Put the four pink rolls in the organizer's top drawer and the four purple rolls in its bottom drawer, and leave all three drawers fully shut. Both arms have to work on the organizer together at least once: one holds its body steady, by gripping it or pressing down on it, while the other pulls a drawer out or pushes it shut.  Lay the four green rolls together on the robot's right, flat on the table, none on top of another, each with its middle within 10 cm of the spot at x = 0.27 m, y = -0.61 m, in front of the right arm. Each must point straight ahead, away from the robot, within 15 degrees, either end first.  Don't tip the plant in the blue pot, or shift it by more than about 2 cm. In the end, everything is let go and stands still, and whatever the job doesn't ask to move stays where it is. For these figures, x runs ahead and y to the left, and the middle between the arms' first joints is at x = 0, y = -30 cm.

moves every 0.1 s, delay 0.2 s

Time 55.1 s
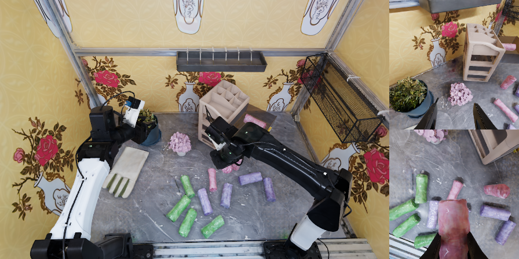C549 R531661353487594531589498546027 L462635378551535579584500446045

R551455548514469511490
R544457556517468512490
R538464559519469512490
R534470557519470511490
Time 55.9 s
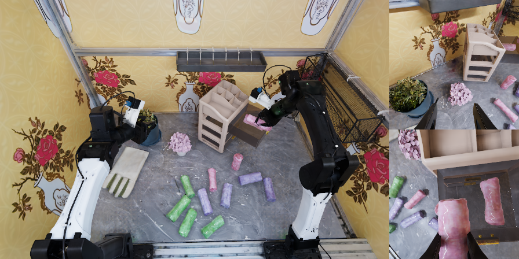C549 R569652392460588527567508574026 L462635378551535579584500446045

R487482525516494502490
R489471517516496502490
R491468510515496502490
R492467507514497502490
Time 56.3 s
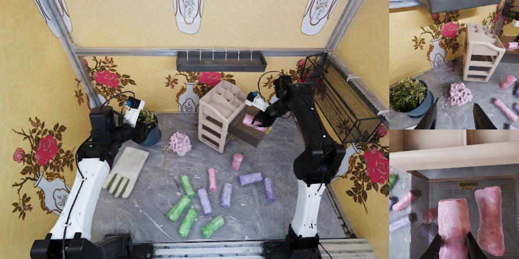C549 R569662400457587523562510578026 L462635378551535579584500446045

R492469506513497501490
R493469506513497501490
R494471504512498501490
R496477502509498501490
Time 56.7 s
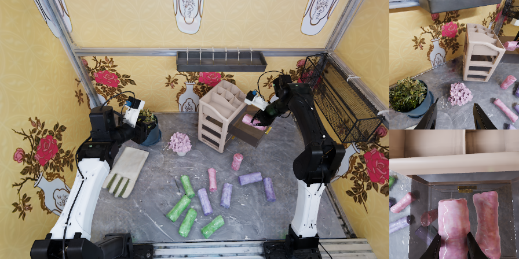C549 R568661401457586525561507579027 L462635378551535579584500446045

R499482499506499501490
R500488498503500501490
R500494499
R501498499
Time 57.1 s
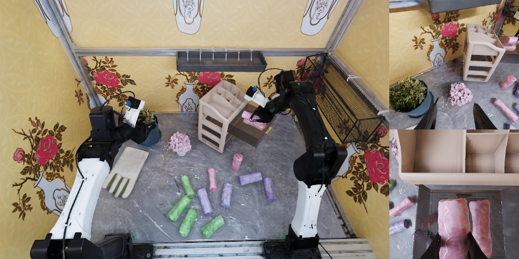C549 R567655402455583532559501581027 L462635378551535579584500446045

hold
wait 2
R501507501500501499490
R501513502501501498490
R501520504502501498490
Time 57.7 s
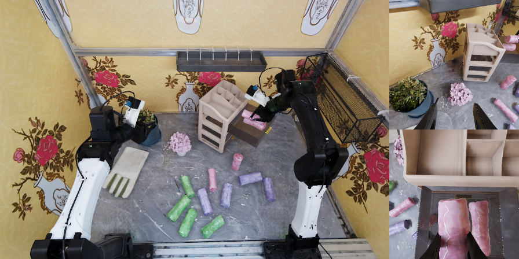C549 R566654402455583532559501581027 L462635378551535579584500446045

R501525506503501497490
R501528509504501496490
R501530511506501495490
R503531515507501494490
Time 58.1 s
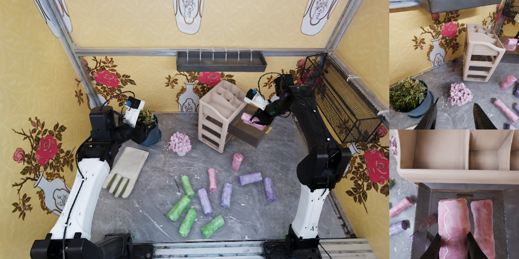C549 R566660402455583533559500581027 L462635378551535579584500446045

R505531517508501494490
R509524521507502495490
R512519522505501495490
R514513523504501496490
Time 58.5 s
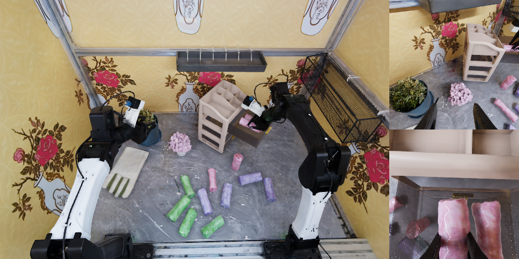C549 R566668404457583536559496581026 L462635378551535579584500446045

R516516522501501496490
R517520522499502497490
R517523519498502497490
R513522513497501497490
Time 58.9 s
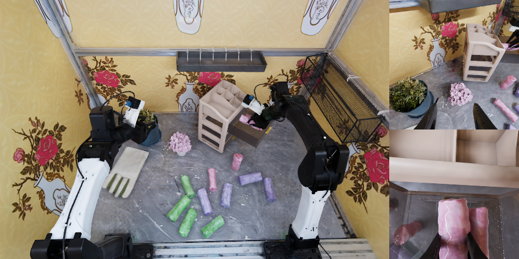C549 R568668409458581541558490581026 L462635378551535579584500446045

R509520508497500497490
R507518506497500498490
R507518505496501498490
R507518504496501498516
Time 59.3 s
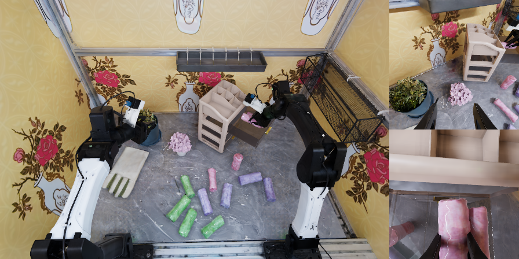C549 R570669412458581542558489580026 L462635378551535579584500446045

R507519504496501498516
R507520502495501498514
R507520502495501498500
R506518502496501498500
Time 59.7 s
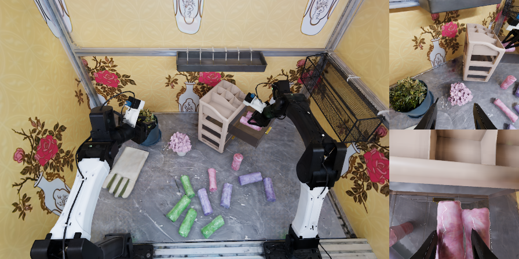C549 R570668413458581542558488580041 L462635378551535579584500446045

R505516500496501499500
R508499495497501500500
R511480491498501501500
R511459483498502502520
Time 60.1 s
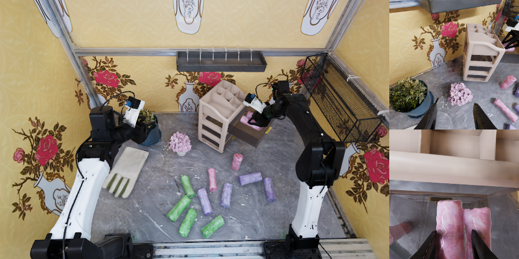C549 R571670414458581542558488581041 L462635378551535579584500446045

R507442476499502503520
R491441465497504503511
R477449455493506502500
R471456447489509501500
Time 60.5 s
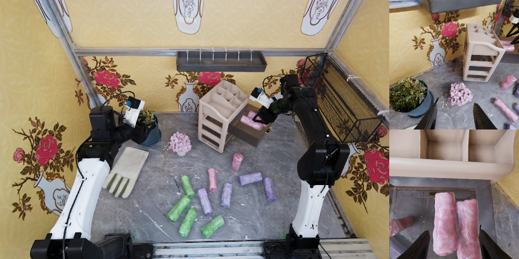C549 R575660412460581543561489578060 L462635378551535579584500446045

R466452444489511500500
R467452442491513499500
R470458440490516499500
R474473442491517498500
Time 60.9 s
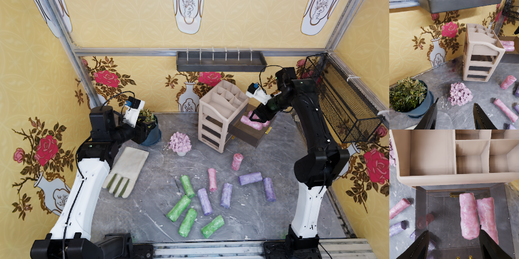C549 R565648399462585536567498575061 L462635378551535579584500446045

R477483449493519498500
R481495456495519498500
R483502464498520498500
R482509472501520498500
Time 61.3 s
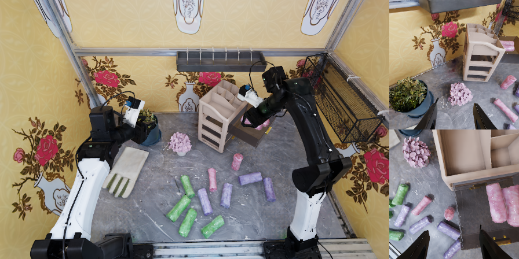C549 R556645385469590531574503567061 L462635378551535579584500446045

R479511477504520499500
R476514478505521499500
R474516479506522500500
R474520481507523500500
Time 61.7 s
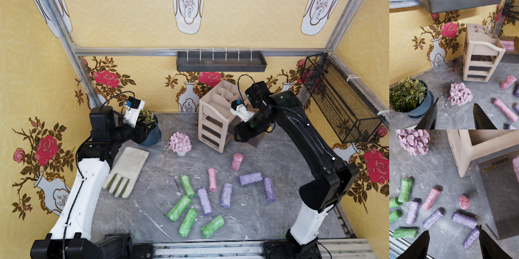C549 R550653373479594527584503555061 L462635378551535579584500446045

R475524483507524501500
R475535487511525503500
R474544489514525504500
R473552492516525506500
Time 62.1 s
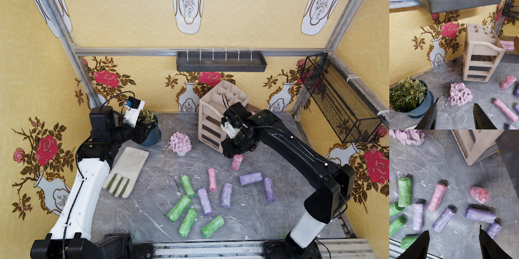C549 R541667363489596526592499540061 L462635378551535579584500446045

R469553499519526508500
R469548504520525509500
R469546507520523509500
R475533510517519508500
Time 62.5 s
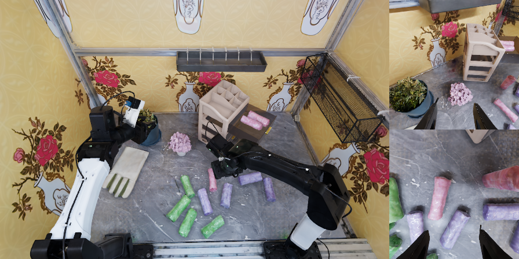C549 R534690354499595532597494522061 L462635378551535579584500446045

R481519510514515508500
R488500511512511507500
R492492510510507506500
R496491506508505503500
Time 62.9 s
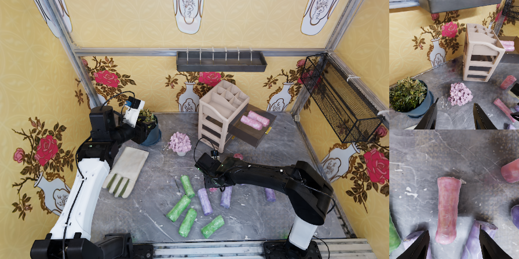C549 R528704354502591540600495507061 L462635378551535579584500446045

R498493503506503502500
R499494502505502501500
R499494501505501501500
R499494501504501501500
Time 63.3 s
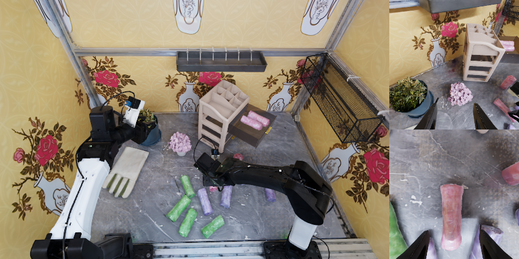C549 R526704355501590544600498502061 L462635378551535579584500446045

R500495500503501501500
R500494501
R500494501
R500494500
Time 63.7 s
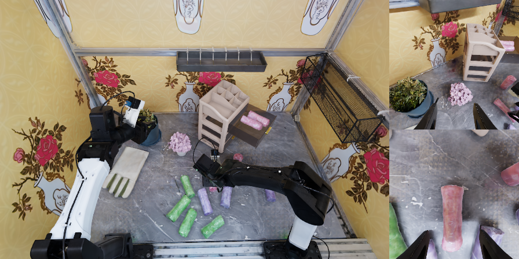C549 R526704355501589546600498501061 L462635378551535579584500446045

R499495500
R499497500
hold
hold
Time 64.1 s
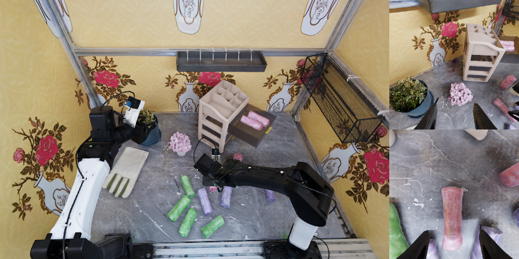C549 R526702356500588548600499501061 L462635378551535579584500446045

hold
R499513502
R498525505
R498534508
R499541511
R499538512
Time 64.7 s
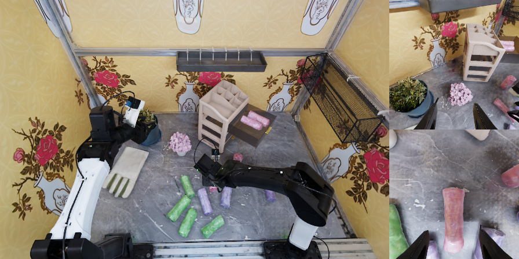C549 R525704356499587548600500501061 L462635378551535579584500446045

R499532513
R499522510
R499516506
R500512503
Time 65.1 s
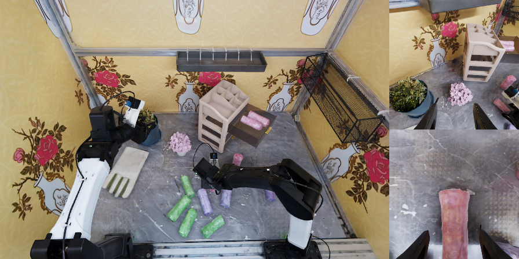C549 R525714358500588548600499501061 L462635378551535579584500446045

R502512502
R503513501498499498500
R504514501497499498500
R504512500497499498460
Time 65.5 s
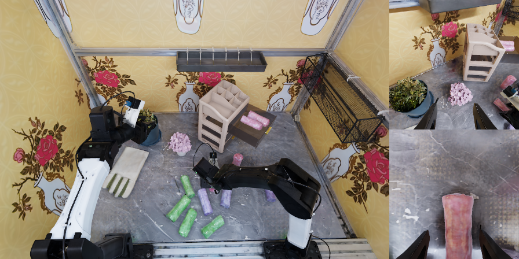C549 R524714360499587550600501501061 L462635378551535579584500446045

R502508500498499499460
R500504499499499500460
R500503499499499500473
R500503499499499500474
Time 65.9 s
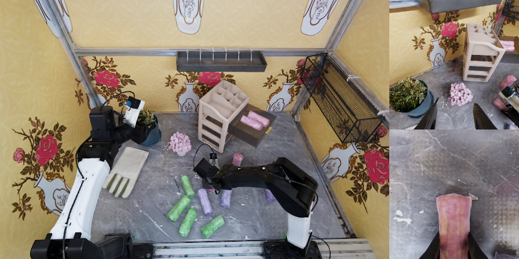C549 R525717360500587549600499501027 L462635378551535579584500446045

R500503499499500500474
R500503499
R501503499
R501502499
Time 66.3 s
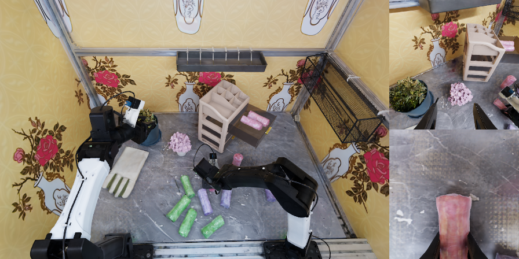C549 R525717360499587549600500502026 L462635378551535579584500446045

R501502499
R501502499
R501502499
hold
R501502499
R501501499
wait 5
R501485493
R501468486
R504442484498495500490
R506416485499491501490
R505395497500483504490
R509388506500476506490
R517393509498472504490
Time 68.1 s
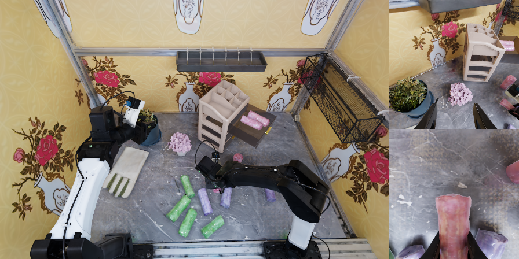C549 R528706355500590543600498506026 L462635378551535579584500446045

R523401506496468501490
R521410501495466500490
R520415498495465500490
R524419502500466501490
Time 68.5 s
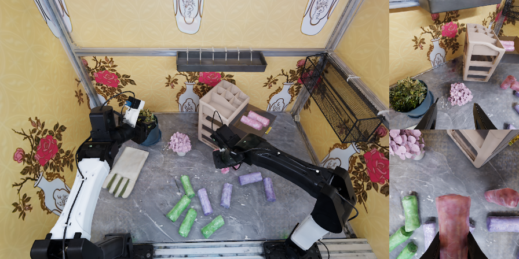C549 R532674362485591539596505527026 L462635378551535579584500446045

R527426508504466501490
R532434514509466502490
R532436519513466504490
R533448527515466505490
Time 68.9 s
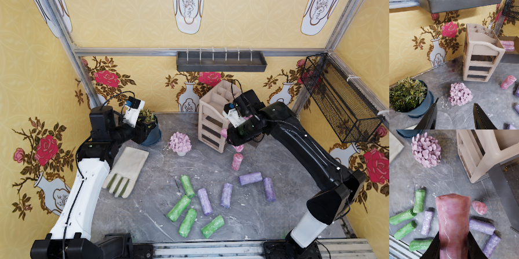C549 R541649370472590534586507551026 L462635378551535579584500446045

R532459533517465506490
R530493537513472504490
R526521538508479503490
R519536536506485502490
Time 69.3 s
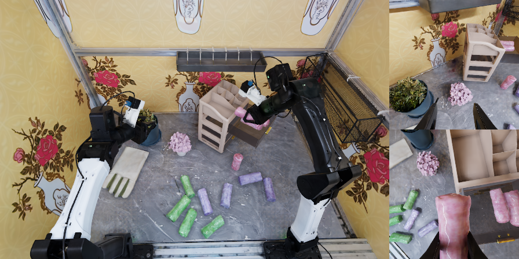C549 R556636385459584537571504570026 L462635378551535579584500446045

R514536541508489503490
R507522536511491503490
R502507530513493503490
R499491520513494503490
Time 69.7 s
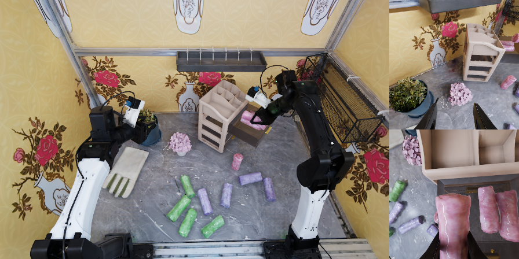C549 R566653395456585528564508576026 L462635378551535579584500446045

R496483512512495503490
R494482507510496503490
R494484505508497502490
R495484504507497502490
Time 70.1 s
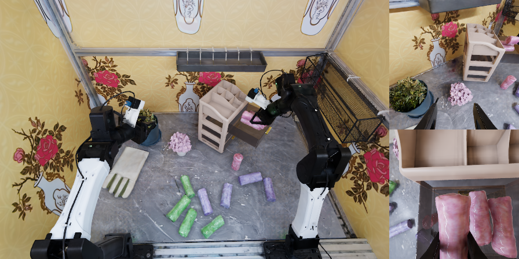C549 R567657400454584530562505579026 L462635378551535579584500446045

R495485503507497502490
R496485503507498502490
R497486502506498501490
R498488500504499501490
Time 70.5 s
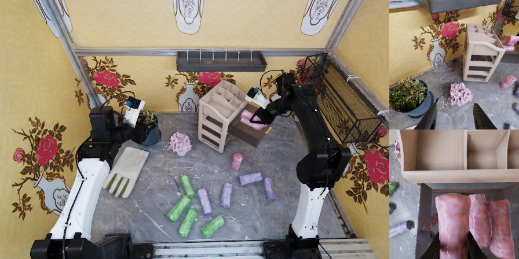C549 R567656401453582532560504580026 L462635378551535579584500446045

R499490498
R499490498
R499490498
R500491498
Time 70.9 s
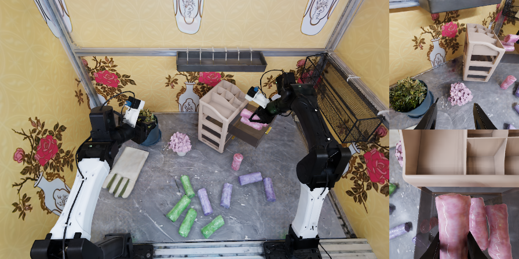C549 R566656402452581533559503580026 L462635378551535579584500446045

R500494498
R501499499
R500502500
R500504500
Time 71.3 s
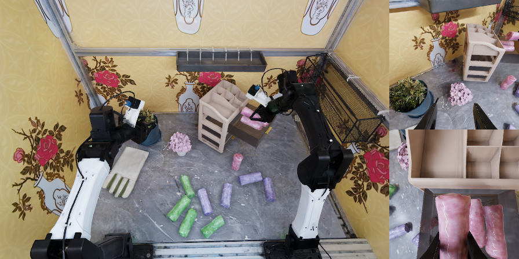C549 R566653402451580535559501580026 L462635378551535579584500446045

R500503500
R500504500
R501504500
R500503500
R500504500
R500503500
R501503500
R499516500497500497490
R498528500496500495490
R498541500494500493490
R498547501494501491490
R498541505497500491490
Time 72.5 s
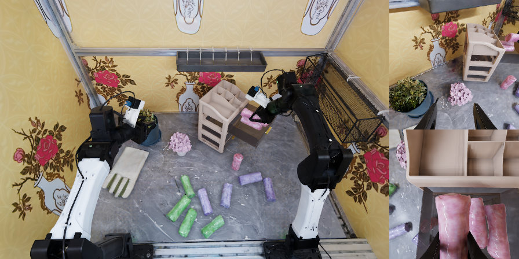C549 R566659401453582531559504580026 L462635378551535579584500446045

R501538508498501491490
R505531513500501493490
R508529515500501494490
R507525513499501495490
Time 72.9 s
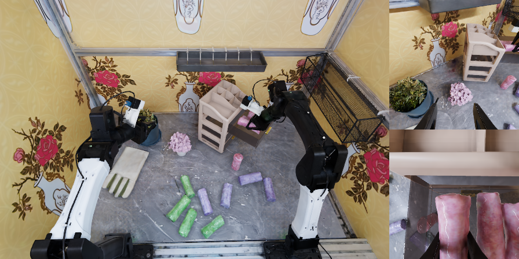C549 R565667401457586528559503581026 L462635378551535579584500446045

R507521509499501496490
R505517506499500497490
R505514504499500497490
R504514503499500497516
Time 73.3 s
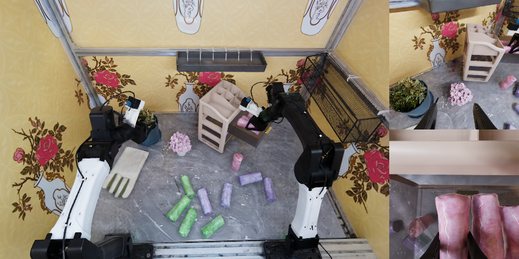C549 R565670403459587529559502580026 L462635378551535579584500446045

R504514503498500497516
R503513502498500497514
R503511501
R502506500
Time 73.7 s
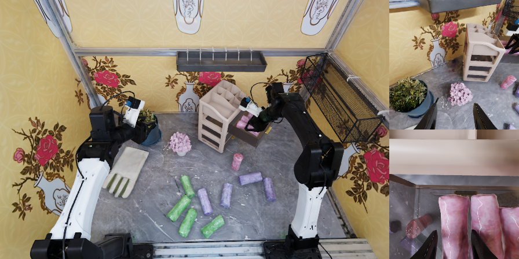C549 R566672404460587529559501581040 L462635378551535579584500446045

R501502500
R504483497502500503500
R507465494505500507500
R508440488507499508520
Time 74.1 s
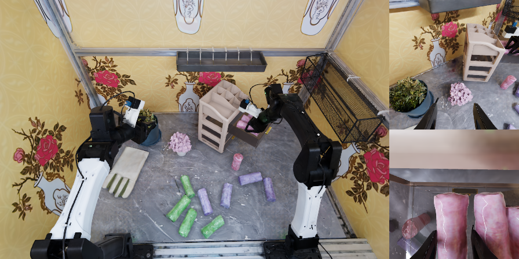C549 R566674404461588528559501581041 L462635378551535579584500446045

R507415482510498508520
R488419464513491495511
R472439445511485483500
R465471438508479470500
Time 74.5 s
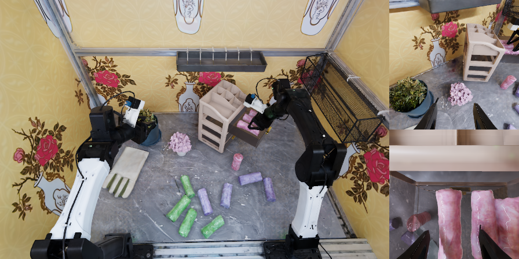C549 R570663404459585532559498580060 L462635378551535579584500446045

R467492447507476463500
R479508460508478458500
R488513467509479455500
R491511471512479455500
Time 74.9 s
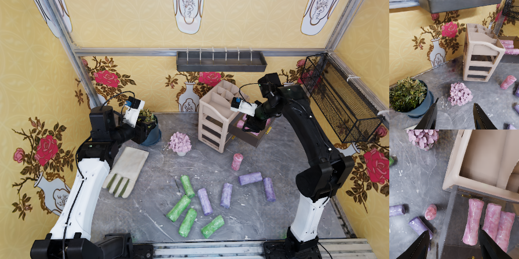C549 R554653388476591534531473591060 L462635378551535579584500446045

R490505472514478456500
R495505479512481461500
R499506487510485465500
R505514495505490469500
